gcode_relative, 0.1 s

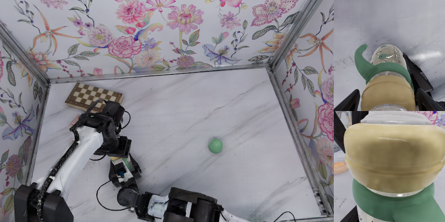R 311 184 43, 95 31 -8, 32 -95 2, 70. L 316 186 118, -1 0 -100, -18 -98 0, 74. Camera 50 2 902, 47 -2 -88, -8 -100 -2

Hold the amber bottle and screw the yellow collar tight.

T1 G91 G1 X0.7 Y-0.7 Z0.1 A-0.3 B0.1 C-0.2 S59.6
T2 G91 G1 X0.0 Y0.0 Z0.0 A0.0 B0.0 C7.6 S74.8
